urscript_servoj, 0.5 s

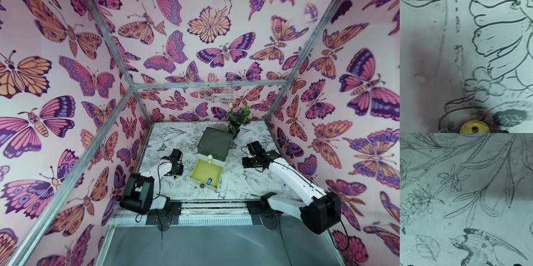R joints 20 66 51 -57 7 16, 234 -238 122, 33 1 -95, 5 -100 1, 70. L joints -15 80 38 -40 -2 -8, 224 248 17, 15 -2 -99, -12 -99 0, 33. Camera -113 69 877, 63 1 -77, -1 -100 -3
servoj([0.3561, 1.1517, 0.8944, -0.9935, 0.1161, 0.2871]) # right
rq_move(64) # right
servoj([-0.2650, 1.3915, 0.6624, -0.6928, -0.0301, -0.1332]) # left
rq_move(165) # left

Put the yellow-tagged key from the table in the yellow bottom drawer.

servoj([0.3561, 1.1505, 0.8944, -0.9935, 0.1161, 0.2871]) # right
rq_move(63) # right
servoj([-0.2660, 1.3898, 0.6514, -0.7297, -0.0298, -0.1348]) # left
rq_move(219) # left
